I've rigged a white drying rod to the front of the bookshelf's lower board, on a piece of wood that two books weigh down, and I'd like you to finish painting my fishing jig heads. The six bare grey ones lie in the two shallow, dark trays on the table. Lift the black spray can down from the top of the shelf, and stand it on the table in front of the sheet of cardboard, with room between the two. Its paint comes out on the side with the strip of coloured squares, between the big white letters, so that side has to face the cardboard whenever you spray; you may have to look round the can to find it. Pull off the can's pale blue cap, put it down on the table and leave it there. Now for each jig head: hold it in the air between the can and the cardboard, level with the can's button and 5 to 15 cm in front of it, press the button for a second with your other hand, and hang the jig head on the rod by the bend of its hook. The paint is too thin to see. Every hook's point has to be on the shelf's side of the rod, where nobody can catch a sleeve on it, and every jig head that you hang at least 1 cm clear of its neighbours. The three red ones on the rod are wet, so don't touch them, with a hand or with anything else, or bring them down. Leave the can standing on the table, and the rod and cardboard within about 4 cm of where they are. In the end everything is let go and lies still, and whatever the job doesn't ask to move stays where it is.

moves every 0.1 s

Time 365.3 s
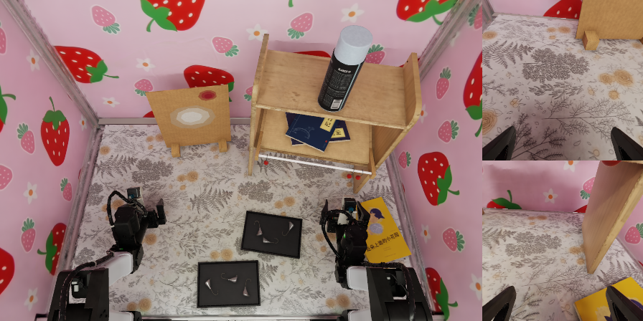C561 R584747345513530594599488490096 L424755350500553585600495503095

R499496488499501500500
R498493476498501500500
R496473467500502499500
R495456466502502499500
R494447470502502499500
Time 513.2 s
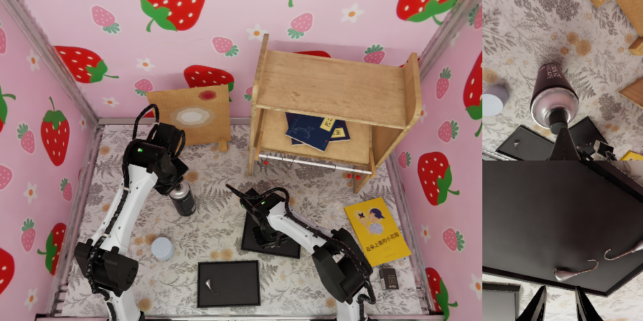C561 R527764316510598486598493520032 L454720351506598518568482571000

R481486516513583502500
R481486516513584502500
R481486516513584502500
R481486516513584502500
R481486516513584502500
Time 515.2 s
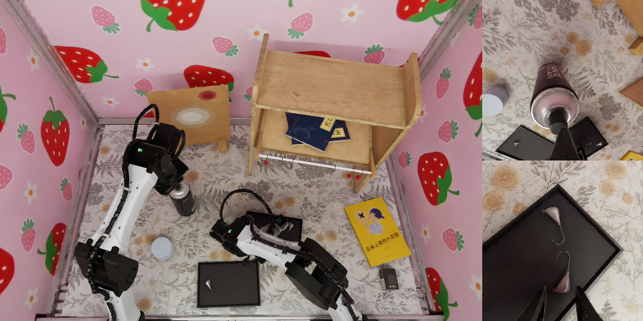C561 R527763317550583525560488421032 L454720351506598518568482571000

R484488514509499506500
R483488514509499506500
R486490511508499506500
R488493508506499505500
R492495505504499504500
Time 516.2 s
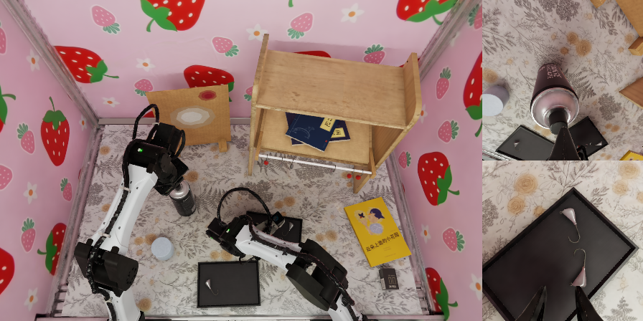C561 R523761321546583532561497421032 L454720351506598518568482571000

R500498500
hold
hold
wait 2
R500506497496499505500
R499511494493498510500
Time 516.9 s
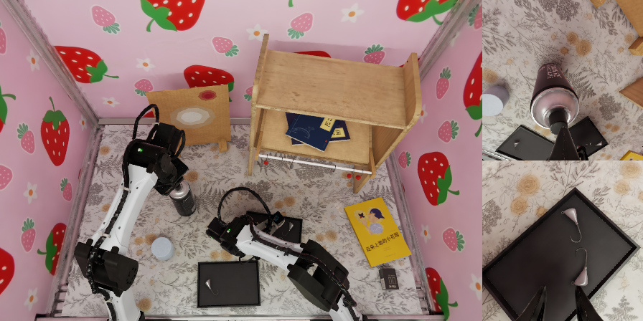C561 R523760321543584533562499421032 L454720351506598518568482571000

R504516491491498513500
R507519490489498513500
R508519493490499512500
R505519495492499508500
R502517495494499505500
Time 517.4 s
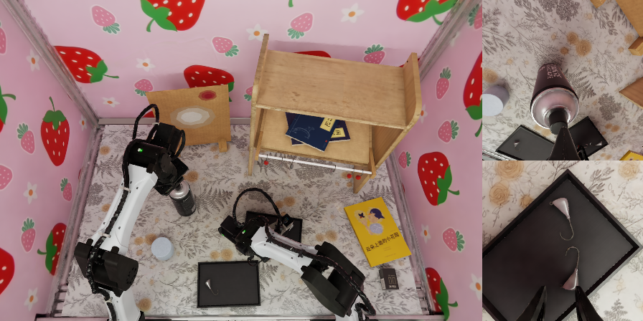C561 R526764318533590527562501422032 L454720351506598518568482571000

R501516495495499502500
R503516495495500501500
R505517494495500499500
R507519493495500498500
R507518493495500498500
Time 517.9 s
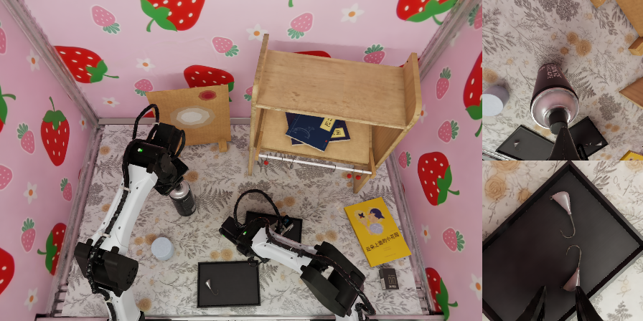C561 R525766318531591527563502422032 L454720351506598518568482571000

R507516494495500498500
R506515495495500498500
R505514495495500498500
R506514494495500498500
R506514494495500498500
R506513495495500498500
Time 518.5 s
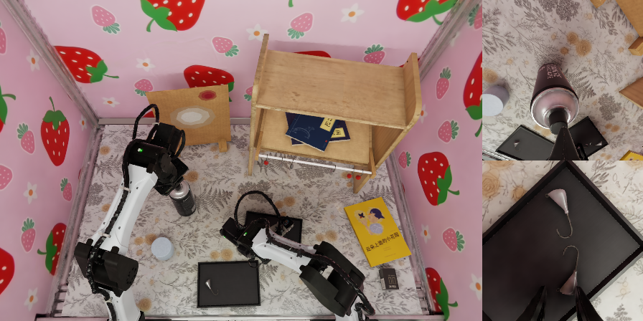C561 R526768317532591526563501422032 L454720351506598518568482571000

R504510496496500499500
R502506498
R500502499
hold
hold
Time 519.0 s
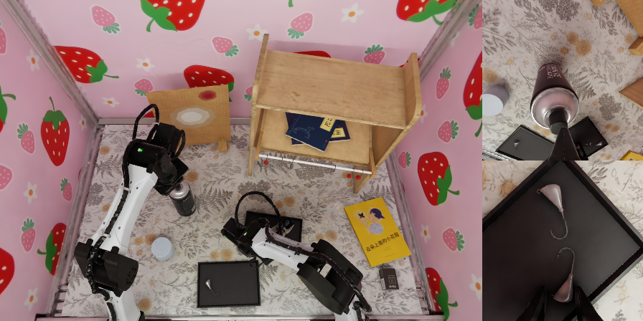C561 R527769317532592524563498422032 L454720351506598518568482571000

R501501499500500500468
R502501498500500500468
R503501497499500499483
R503501497500500499483
R503501497500500499483
R503501497
R503501497
R503501497
R503501497
R503501497
R504494497
R505486496499500499490
R494475503500494502490
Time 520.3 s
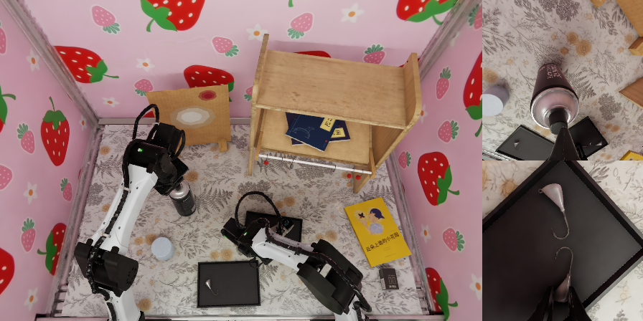C561 R527769316532592524563498422018 L454720351506598518568482571000

R484463511502489505490
R471458521506485510490
R462457528509484514490
R464464526509485513490
R462468527509485513490
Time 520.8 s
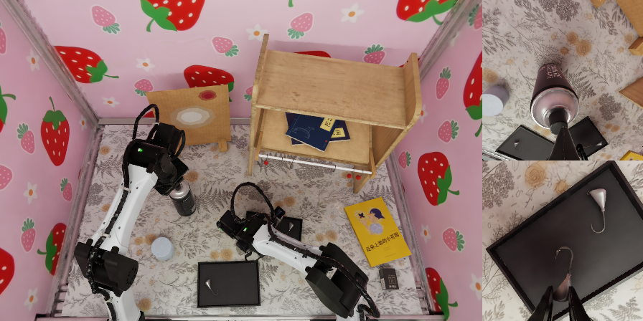C561 R518761322520593530575506434018 L454720351506598518568482571000

R460468529510484514490
R462469528511486514490
R460467530511485515490
R458465531512484515490
R459464530512485515490
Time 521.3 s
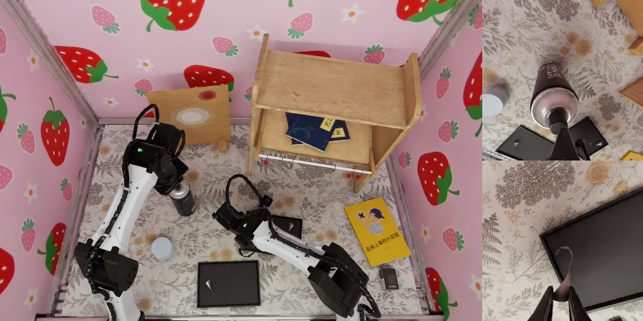C561 R507757330502592538584519449018 L454720351506598518568482571000

R457463532512484516490
R456464533512483516490
R460466531511484515490
R458467533511484515490
R457470534510483515490
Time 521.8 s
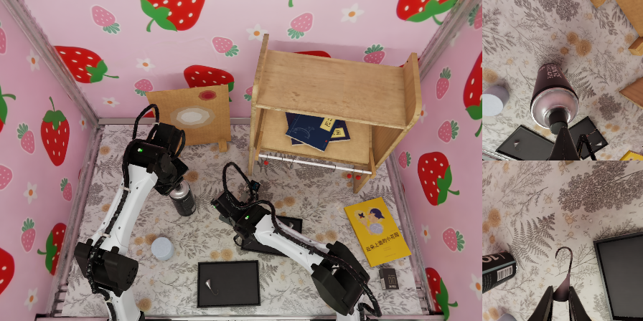C561 R495749339481588544588535467018 L454720351506598518568482571000

R460473532509484514490
R460472533510483515490
R459469534510482516490
R461469531510483515490
R460466533511482517490
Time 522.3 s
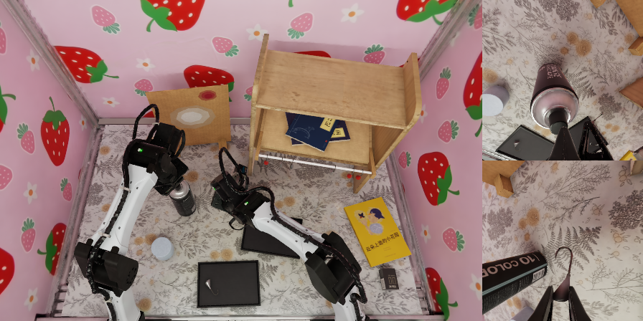C561 R485745350462582543587548485018 L454720351506598518568482571000

R460464534511481518490
R463466530510484516490
R462461533511483518490
R461458532511481519490
R458451535512479521490
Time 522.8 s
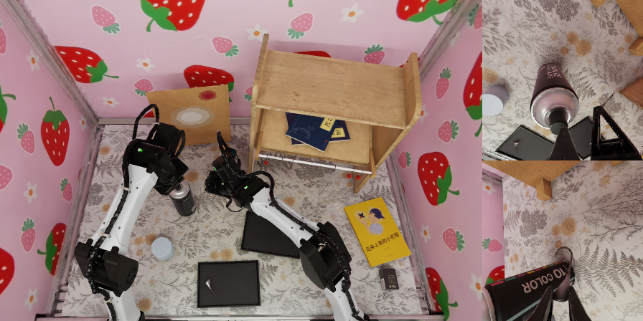C561 R475739362442572539579562503018 L454720351506598518568482571000

R459448536513480522490
R463453527512484518490
R467461517510487515490
R471467509509490511490
R476472506507493509490
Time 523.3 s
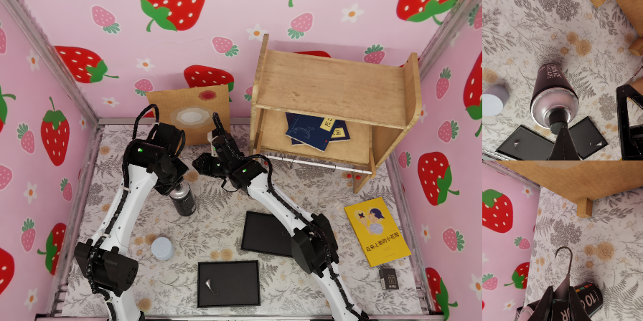C561 R465730372427558535567572519018 L454720351506598518568482571000

R480475505506494507490
R482478503506495507490
R483479502506496506490
R483480502505496506490
R482478503506496506490
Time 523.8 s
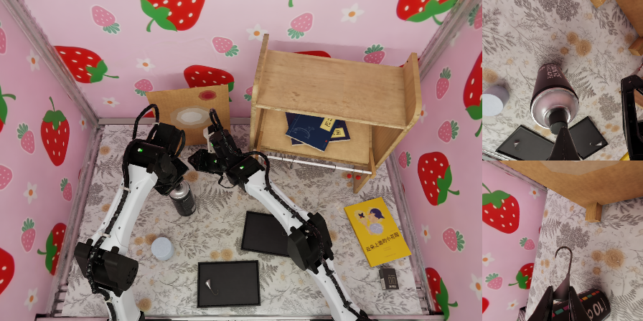C561 R462728375424555534564574522018 L454720351506598518568482571000

R483478502506496506490
R486480499505496505490
R487482498505497505490
R488483497505497505490
R488483497505497505490
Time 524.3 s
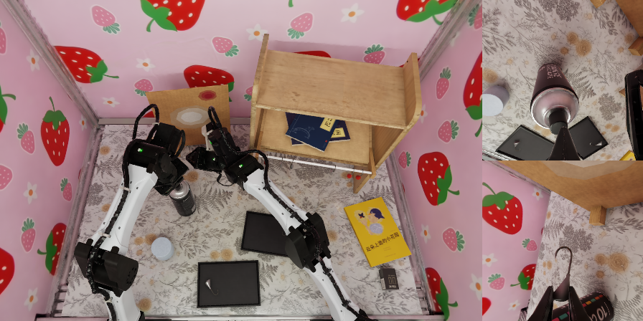C561 R461727376423554534563574523018 L454720351506598518568482571000

R488483497505497505490
R488483497505497505490
R489484498505497505490
R492486499504498504490
R496488501503499503490
R499491502
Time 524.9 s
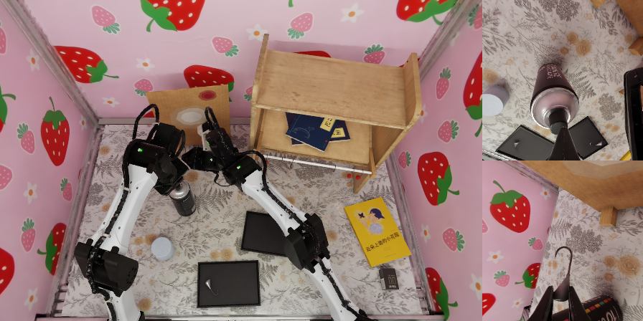C561 R458724375420550534559576527018 L454720351506598518568482571000

R500494502
R501498501
hold
R501501500
R502501500
R502501500
R501501500
R501501500
R501501500
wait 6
L500504500501500499500
L501508500
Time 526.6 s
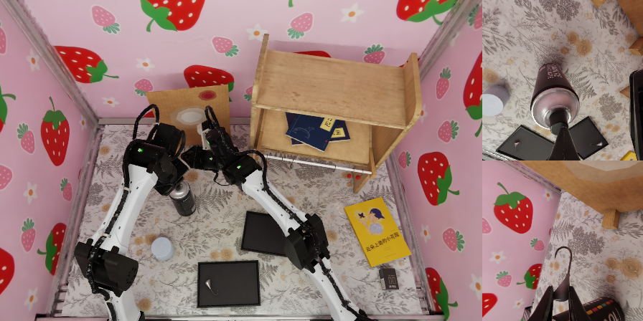C561 R458722375420549534559576528018 L454722351506598518568483571000

L501510499500501500500
L501506499500501500500
L500509498498500500500
L499511497497500500500
L499518493493500501500
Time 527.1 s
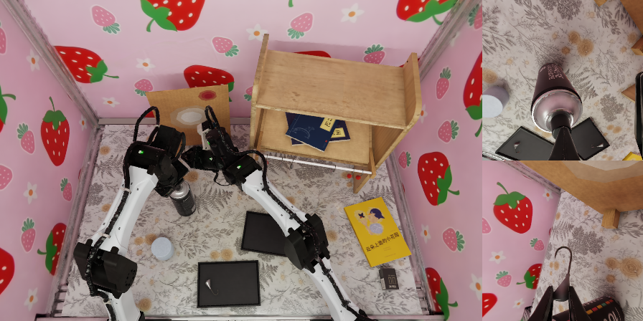C561 R458722375420550534559576527018 L454722351506598518568483571000

L498524490490500502500
L498524490490500502500
L498529488488500503500
L498533485486501504500
L497536483484501504500
L496536483484500504500
L495537481483500505500
L495539480481500505500
L495541478480500505500
L494544477479500506500
L494546475478501506500
L494545475478501506500
L494545475478500506500
L494545475478500506500
L494545475478500506500
L494545475478500506500
L494545475478501506500
L493545475478501506500
L493545475478500506500
L494545475478500506500
L494545475478500506500
L494545475478500506500
L494545475478500506500
L494545475478501506500
L494545475478501506500
L493545476478500506500
L496532483484500504500
R500500500501499500490 L498518490490500502500
L499517490491501502500
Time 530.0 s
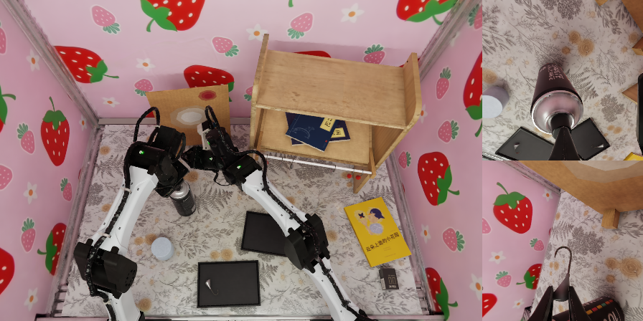C561 R458723375420550534559576527018 L454723351506598518568483571000

R512496496504497497490 L500504496496501501500
R524491491508494493490 L502491502501501499500
R522488490508494494490 L502492502
R529470489511493495490 L502493503
R533460485514492495490 L502499502
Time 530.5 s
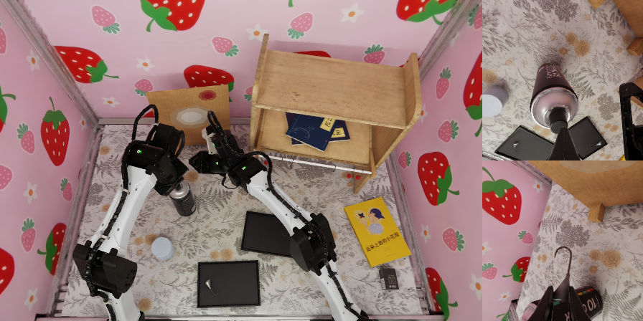C561 R465726372424556532565569533018 L454720351506598520568481571000

R539462478514490493490
R529468482512491495490 L502501501
R529474481511491494490 L502501501
R531482478510491492490 L502501502
R537487472509491489490 L501502501
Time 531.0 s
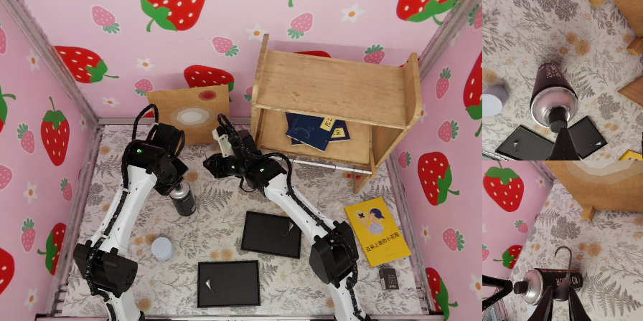C561 R477719365427559533567557547018 L454720351507598519569482570000

R530484478508492492490
R531481478510493493490
R534484477510493492490
R540489472510493489490
R531488480509494492490
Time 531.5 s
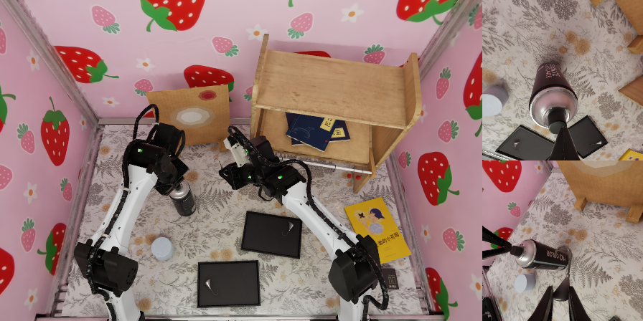C561 R490715357431564533569544558018 L455720351507598519569482570000

R532489480509495491490
R534494478509495490490
R541499473509495488490
R533497479507496490490
R534495481508497490490
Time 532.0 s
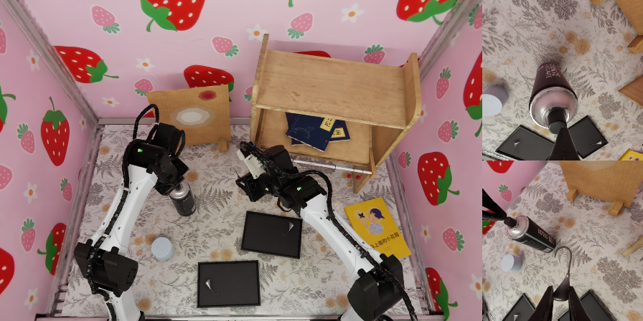C561 R502713349436568536569530565018 L455720351507598519569482570000

R535498481508497489490
R543504476508498486490
R534502481507498489490
R535501484507500488490
R538503485508501487490
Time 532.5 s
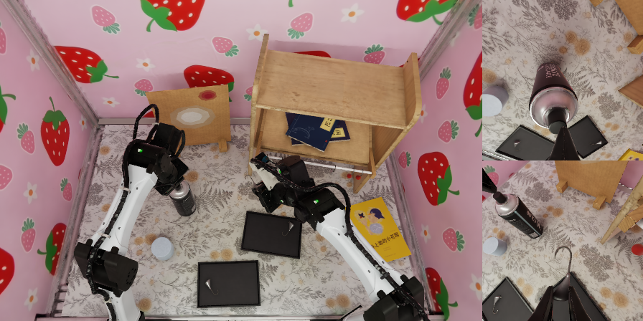C561 R514714343445572542571514569018 L455720351507598519569482570000

R545507483507503485490
R550505486508506483490
R551502490509509482490
R543503494508509484490
R545503497507512484490
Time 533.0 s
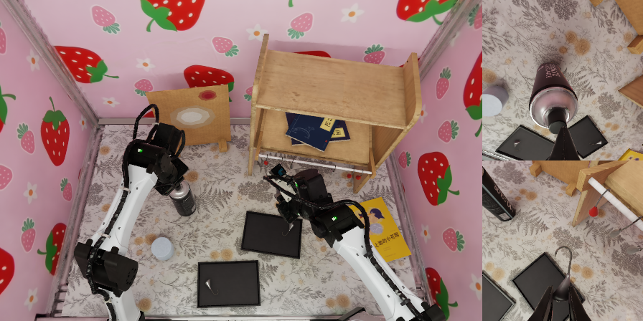C561 R530714339463576553577493563018 L455720351507598519569482570000

R548502501508514483490
R538501501506512487490
R539497503506514487490
R540494505507516486490
R546491507508520485490
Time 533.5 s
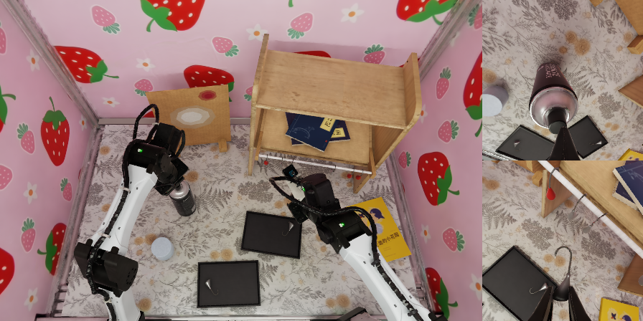C561 R543714341484575564583475550018 L455720351507598519569482570000

R549489507510522485490
R548486507510524486490
R547484508511525486490
R544480509512526487490
R543477509513526488490
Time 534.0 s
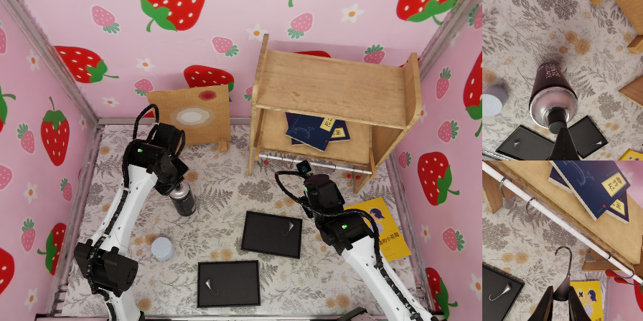C561 R558710344515567572586454524018 L455720351507598519569482570000

R540474510514526488490
R537472510515526487490
R533472509515525486490
R531473507514525484490
R525476504512523482490
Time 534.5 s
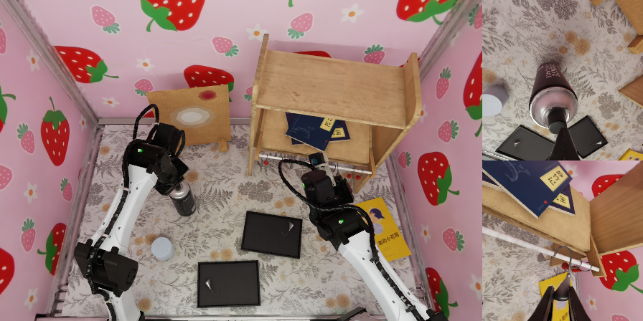C561 R570703347546552572578437495018 L455720351507598519569482570000

R519479502511521480490
R511485500508517477490
R507489499505514476490
R500494500502510474490
R495499502499508474490
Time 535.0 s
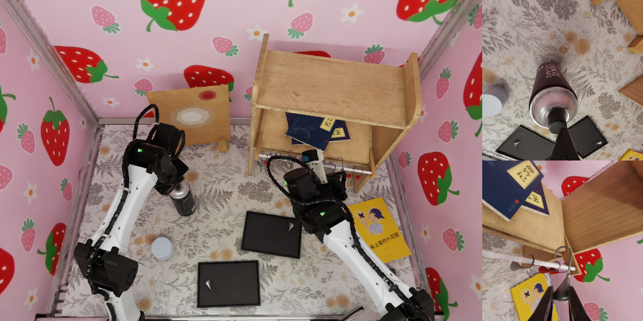C561 R571701349567533566556419482018 L455720351507598519569482570000

R494504503498506478490
R495509504497504483490
R498508503498503488490
R498507502498502490490
R497507502498502492490
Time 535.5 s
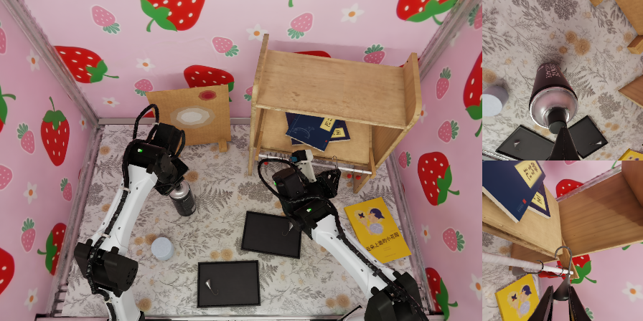C561 R569704351573524564543411485018 L455720351507598519569482570000

R497508502498502493490
R497509502498501493490
R497508502498501493490
R497506501499501494490
R498505500499502495490
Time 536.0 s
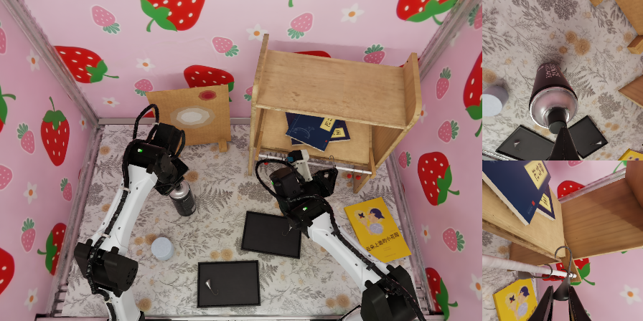C561 R568706353574522564539409487018 L455720351507598519569482570000

R499504498499502496490
R499503497499502496490
R500502497500502497490
R500501497500501497490
R500501498
